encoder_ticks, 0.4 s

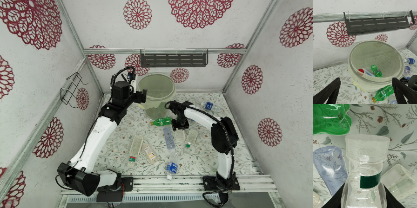R joints 34 117 94 -69 -2 26, 316 -88 84, -1 1 -100, 15 -99 -1, 55. L joints -20 78 83 -26 -2 -2, 400 164 392, 90 -29 -33, -31 -95 2, 89. Camera -119 64 892, 64 0 -77, -1 -100 -1
2433,3378,3116,1266,2029,2343,55,1817,2930,2996,1756,2028,2025,89

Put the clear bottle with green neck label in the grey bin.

2422,3171,3211,1196,2060,2333,15,1771,2894,3008,1274,2009,1938,88
